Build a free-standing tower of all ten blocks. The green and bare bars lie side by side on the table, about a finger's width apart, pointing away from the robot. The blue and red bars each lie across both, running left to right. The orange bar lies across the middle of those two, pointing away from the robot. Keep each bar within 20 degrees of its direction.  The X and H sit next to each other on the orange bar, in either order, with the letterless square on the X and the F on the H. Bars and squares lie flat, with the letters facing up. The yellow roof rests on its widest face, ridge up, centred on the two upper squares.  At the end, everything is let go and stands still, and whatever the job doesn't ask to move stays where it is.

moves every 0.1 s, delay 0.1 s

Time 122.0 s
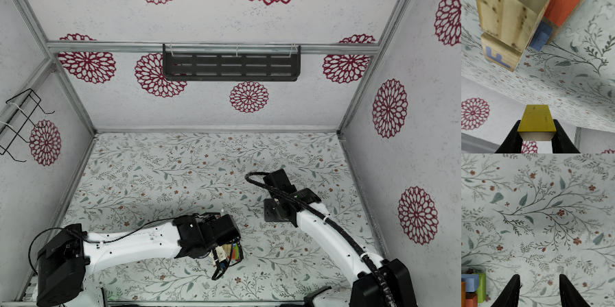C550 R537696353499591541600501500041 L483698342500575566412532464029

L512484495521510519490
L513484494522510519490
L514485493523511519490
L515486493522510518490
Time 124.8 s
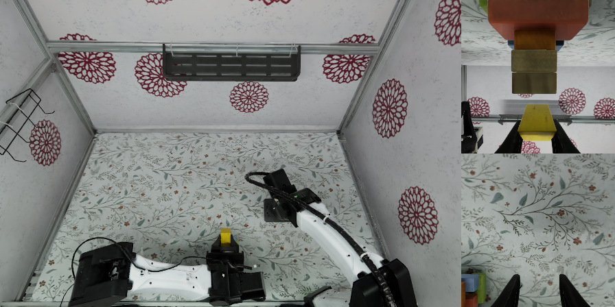C550 R537696353499591541600501500041 L497697333501539592400500501029

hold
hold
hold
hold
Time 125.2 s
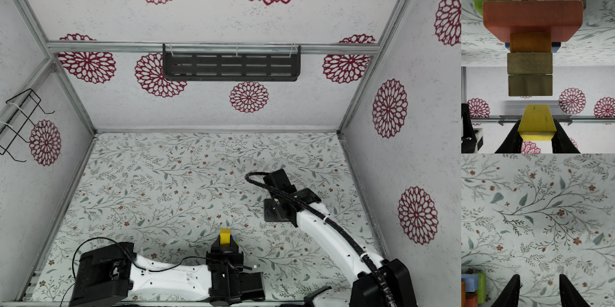C550 R537696353499591541600501500041 L497698332500539592400498501029

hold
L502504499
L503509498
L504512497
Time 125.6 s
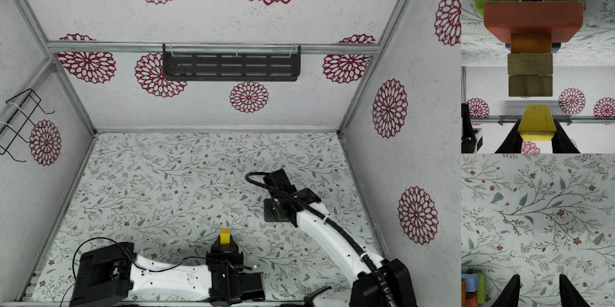C550 R537696353499591541600501500041 L497698332500539592400499501029

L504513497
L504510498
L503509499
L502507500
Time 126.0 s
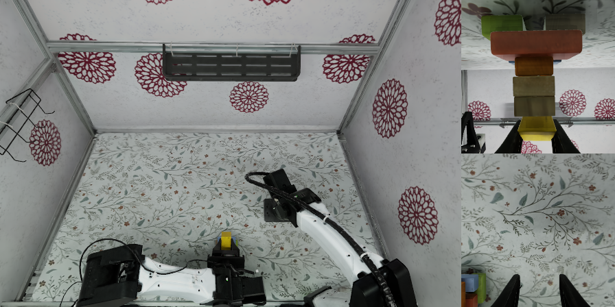C550 R537696353499591541600501500041 L498702331500539592400498501029

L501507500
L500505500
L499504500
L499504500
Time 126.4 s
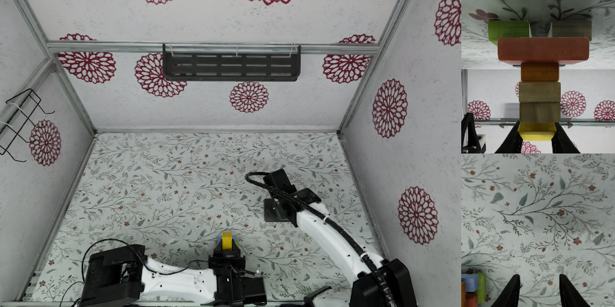C550 R537696353499591541600501500041 L498703331501539592400499501029

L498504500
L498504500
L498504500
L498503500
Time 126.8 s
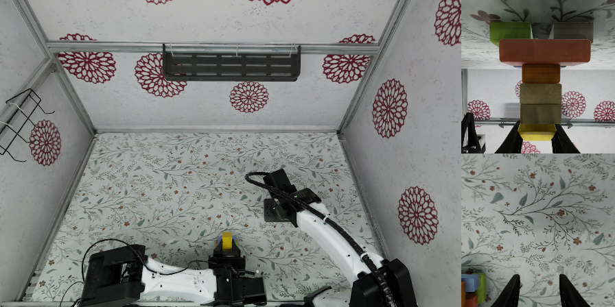C550 R537696353499591541600501500041 L498703331501539592400500501029

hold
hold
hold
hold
